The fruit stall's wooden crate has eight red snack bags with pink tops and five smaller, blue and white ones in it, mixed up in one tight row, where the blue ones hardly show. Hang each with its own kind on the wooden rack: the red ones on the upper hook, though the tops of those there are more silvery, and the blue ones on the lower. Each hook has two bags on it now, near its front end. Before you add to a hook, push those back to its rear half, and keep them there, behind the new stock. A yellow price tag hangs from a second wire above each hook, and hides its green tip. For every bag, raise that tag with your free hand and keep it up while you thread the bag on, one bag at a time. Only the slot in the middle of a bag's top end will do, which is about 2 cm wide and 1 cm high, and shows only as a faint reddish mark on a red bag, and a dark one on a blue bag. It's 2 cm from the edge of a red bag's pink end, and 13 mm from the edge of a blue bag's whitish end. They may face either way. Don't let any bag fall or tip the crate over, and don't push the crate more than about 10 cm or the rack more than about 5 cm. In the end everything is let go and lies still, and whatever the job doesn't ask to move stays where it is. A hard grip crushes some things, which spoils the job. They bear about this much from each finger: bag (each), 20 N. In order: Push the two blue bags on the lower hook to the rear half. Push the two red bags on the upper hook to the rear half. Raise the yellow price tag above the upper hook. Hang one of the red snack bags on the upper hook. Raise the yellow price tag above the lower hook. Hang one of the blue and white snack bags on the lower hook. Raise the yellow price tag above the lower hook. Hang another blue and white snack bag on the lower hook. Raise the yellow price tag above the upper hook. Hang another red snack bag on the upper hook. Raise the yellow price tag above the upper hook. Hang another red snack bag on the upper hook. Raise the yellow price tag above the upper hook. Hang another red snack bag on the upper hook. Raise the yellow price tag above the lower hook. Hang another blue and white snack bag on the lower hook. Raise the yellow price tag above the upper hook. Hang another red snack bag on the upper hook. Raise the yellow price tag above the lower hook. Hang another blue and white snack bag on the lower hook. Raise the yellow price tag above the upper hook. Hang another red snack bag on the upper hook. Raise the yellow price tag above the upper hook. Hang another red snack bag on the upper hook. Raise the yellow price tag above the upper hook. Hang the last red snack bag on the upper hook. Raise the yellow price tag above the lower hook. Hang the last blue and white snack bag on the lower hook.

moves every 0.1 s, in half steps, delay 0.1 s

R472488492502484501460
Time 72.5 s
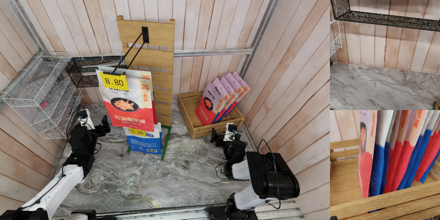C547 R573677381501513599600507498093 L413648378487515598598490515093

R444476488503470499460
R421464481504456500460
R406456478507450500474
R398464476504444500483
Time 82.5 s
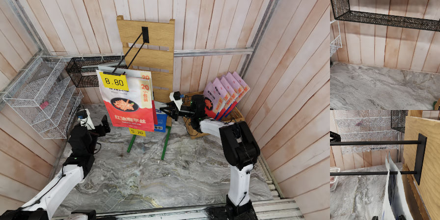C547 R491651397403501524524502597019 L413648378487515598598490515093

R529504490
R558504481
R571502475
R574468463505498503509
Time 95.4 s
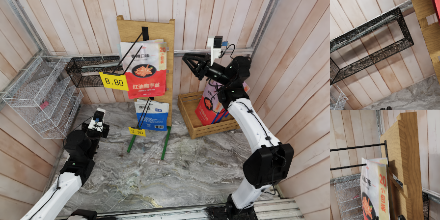C547 R516576393413472540538512592019 L428631372508496600590543495002

R550510471487520487500 L530456481518512532500
R560510473485524486500 L531450476522510534500
R566514472484528484500 L534448474524510538500
R551510473487522487500 L528454477521510531500
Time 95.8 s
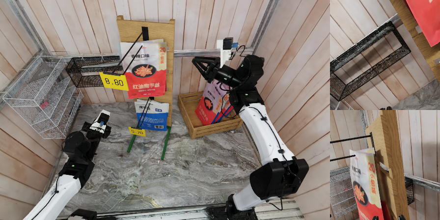C547 R525579391417483553551518584019 L432626370514491599582557493002

R561510471488526486500 L528450473523510535500
R564514471484528484500 L530448469524510538500
R575522475479532480500 L536442463530510544500
R584520476477536479500 L538436460533510546500
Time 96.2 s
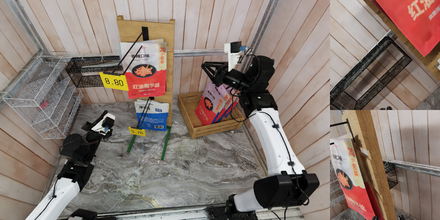C547 R536584390426496567565523573019 L436621366521485597570571495002

R580510476480536479500 L536436459535508547500
R576508474480536479500 L535438458535508547500
R574508474481536477500 L534436455538506546500
R574508477481536477500 L533436452539506544500
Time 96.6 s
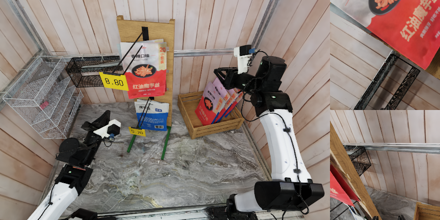C547 R549591390442516580581526553019 L441615361530478593553585503002

R573510483481536477500 L533434450540504542500
R574516493478538478500 L529436447542504544500
R574526505476538478500 L527436446543502542500
R575532510473538479500 L525440447543500542500
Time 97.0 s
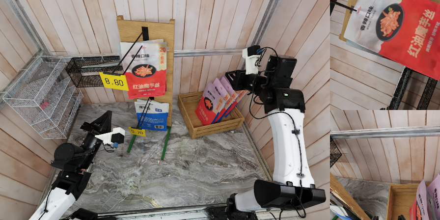C547 R561594389462532587592521532019 L446608354538470587535592517002

R576532509475540480500 L526438448542498539500
R578526507476540478500 L525438450543496537500
R576520506477540479500 L523428458539494528500
R578516510477540479500 L522422467537490520500
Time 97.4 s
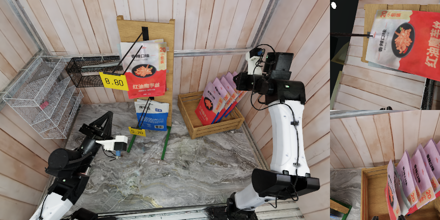C547 R573602392485550585599514509019 L450601347546462580518592534002

R575518507479538480500 L519414481533486508500
R567516505482534483500 L510416492526480499500
R556512501485530486500 L502428504519478495500
R536496498495520492500 L493456508512480496500
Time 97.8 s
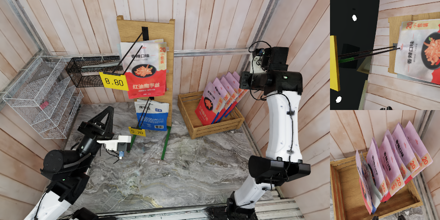C547 R584608394506563578599503490019 L455589342546451574513586549002

R519484495502512497500 L490462505509482493500
R508478495507504500500 L491462504509486493500
R503474499511502502500 L495456501510488492500
R499470502512500503500 L492454498510488492500
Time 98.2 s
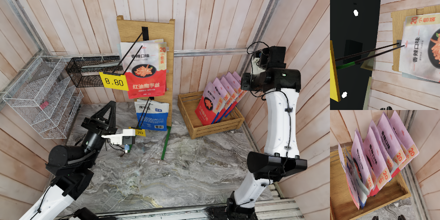C547 R587611394514567573599498483019 L456586345541449575510585552002

R498470503512500503500 L492462498509490493500
R496470502512500503500 L494466499506490494500
R496474502511500504500 L495468501506490494500
R496480502510500503500 L497468501506492494500
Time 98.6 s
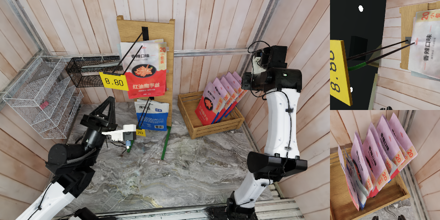C547 R588609394514566574598498483019 L457581345538446575510583555002

R496484502508500502500 L496476500506494494500
R496486500 L492480498505494496500
R497490498 L492484498502496497500
R496492495 L493486496
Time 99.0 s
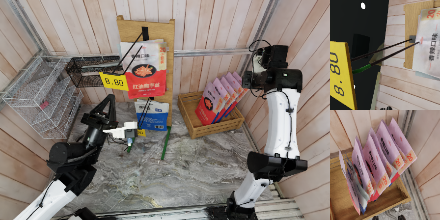C547 R588608395514563576598500482019 L457579345536444575510582557002

R498496496 L495486497
L495488497
R500504500 L497490498
R499508502
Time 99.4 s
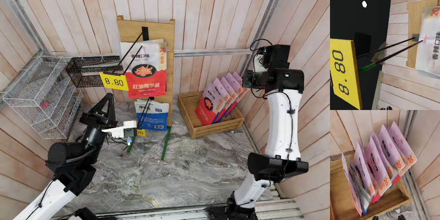C547 R587606394514562577598500482019 L456578345534443574511581557002

R499508502
R500508500 L501504503
R500506500 L501504503
hold
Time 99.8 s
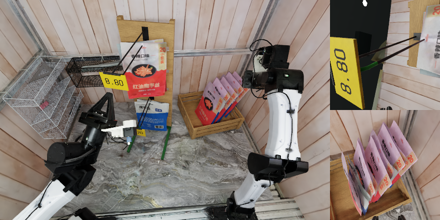C547 R587607394514563577598500482019 L456577345534443575511581557001

hold
hold
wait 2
R485516493512492503500
R470532487526486506500
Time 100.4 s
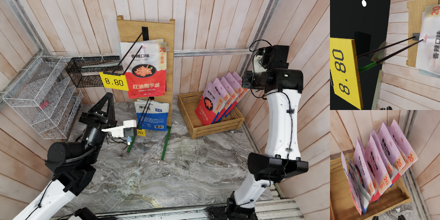C547 R587608394513563577598500483019 L456578345534443575510581557001

R458538484540482508500
R454508498559480507500
R454492514568478508500
R455494517567478510500
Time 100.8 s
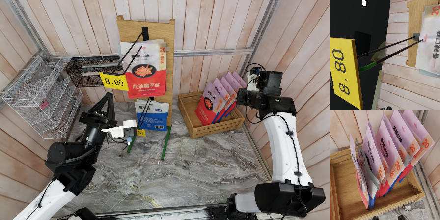C547 R582622386505556583599506490019 L456578345534443575510581557001

R453496516564476510500
R451496512564476510500
R449494507564476510500
R447492503564476510500
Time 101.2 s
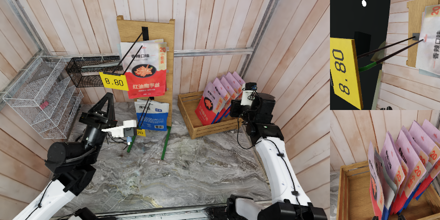C547 R576631385494534594599512502019 L456578345534443575510581557001

R449492500564476510500
R452492499562478509500
R462496498559482510500
R469498500556484508500
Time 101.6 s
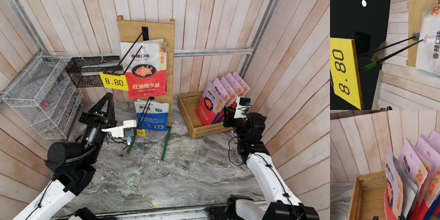C547 R569639384484511598598516514019 L456578345534443575510581557001

R491510511550492506500
R508520519542498504500
R512504514533500503500
R517490515528502500500
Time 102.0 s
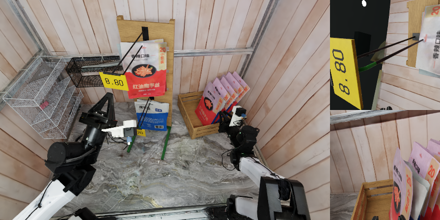C547 R567648386480495598596517521019 L456578345534443575510581557001

R521484515525504501500
R524502519516504500500
R521518520509504501500
R513512513506504501500
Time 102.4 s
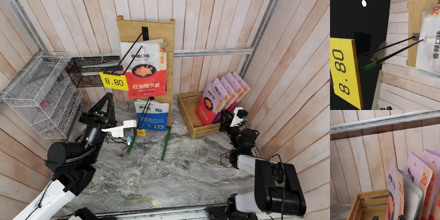C547 R570648388482485597597515521019 L456578345534443575510581557001

R508506514
R506504517
R506510525
R507510527
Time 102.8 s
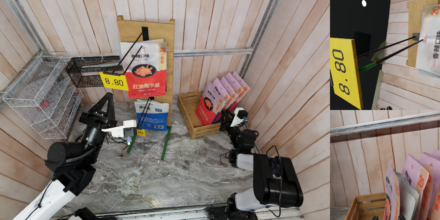C547 R571649389482482597597514520019 L456578345534443575510581557001

R508504530
R508500530
R506502525
R505504519
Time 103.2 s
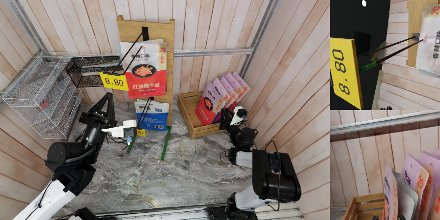C547 R571649392482482597597514520019 L456578345534443575510581557001

R505504515
R505504515
R505504515
R505504515
R504506512
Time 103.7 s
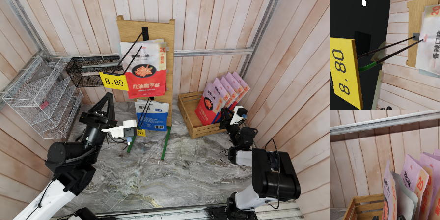C547 R572649393482482597597514520019 L456578345534443575510581557001

R503506507
R502502504
R502498501
hold
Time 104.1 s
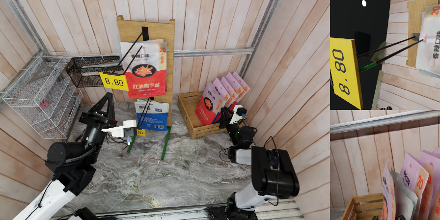C547 R572650394482483597597515520019 L456578345534443575510581557001

hold
hold
R500500507 L505484515
R501500514 L509468531
R502500520 L514452543
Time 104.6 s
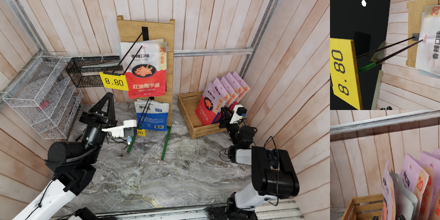C547 R572649394482483597597515520019 L457577346534443575511581557001

R501504522500500500500 L510444546
R501506522 L504464516
R501506522 L494470478
R501502522 L489476456501500503500
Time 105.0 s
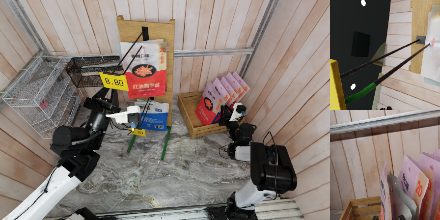C547 R573650398482483597597515520019 L459571352534444575510582557001

R501500522 L488474451500500504500
R501502522 L490478459494500510500
R501504522 L491480469492498514505
R491504515500496500500 L494486478489498519505
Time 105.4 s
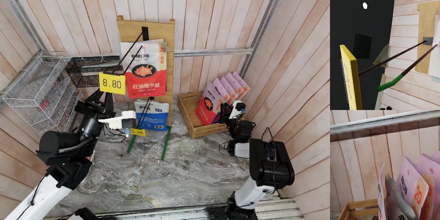C547 R573650401482482597597515520019 L457567345536444575511582556001

R479502511 L500496484485500521500
R470502508500492500500 L504500489483502525500
R465500507500492500500 L503502490482502526500
R465500519498496503500 L503500490484504527500
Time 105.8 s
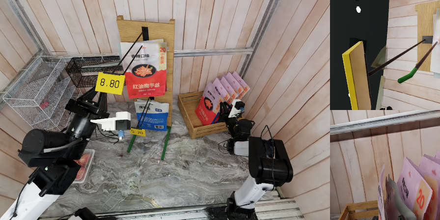C547 R572649403481482596597514522019 L456564342540451578505586551002

R466502529497498505500 L503502490485504526500
R470506538495502509500 L500504493485504526500
R472514544492504509500 L501504494485504526500
R473518545489506510500 L502504497486506527500
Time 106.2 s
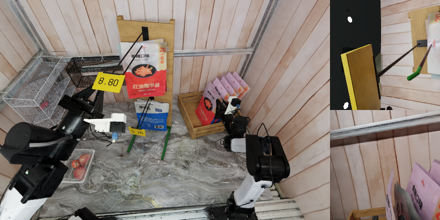C547 R567647407480479596596516523019 L456562340546460579499589545002

R474520543489506510500 L505502496487506525500
R482520531489506510500 L504510500490506520500
R490522517490504505500 L508512502490504520500
R493522508491502504500 L504508500492502521500
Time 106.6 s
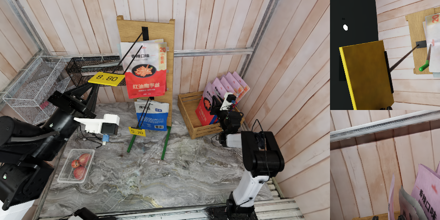C547 R564647413484480596596520521019 L455560338551467579493590542002

R494520506492500502500 L499492495495500520500
R492518505493500500500 L493486491499498518500
R491518504493500500500 L492490490500498516500
R491516504493500500500 L492494493500498516500
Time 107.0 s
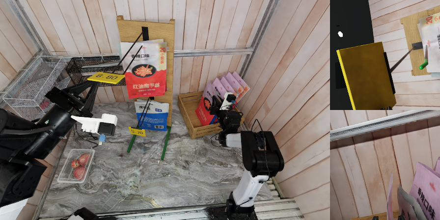C547 R565648414485481597596521519019 L454558337554473580487591540002

R492512502 L493496496500498516500
R496510502 L495494497500498516500
R497506501 L497498498499498513500
L498502499500498512500
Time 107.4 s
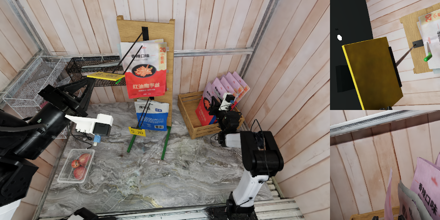C547 R564649414485483597596522518019 L453556336555476580482590540002

L499506502499498509500
L499504502500498507500
hold
hold
